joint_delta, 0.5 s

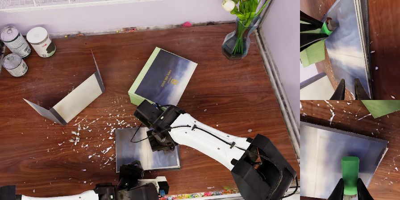R joints 49 110 77 -54 4 31, 248 -36 48, 10 1 -100, 31 -95 2, 23. L joints -77 83 33 -15 -41 34, 165 54 53, 70 -18 -69, -68 13 -72, 18. Camera 9 -6 874, 43 2 -90, 1 -100 -2

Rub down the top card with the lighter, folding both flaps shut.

R430357441433488437477 L559330576309542486500
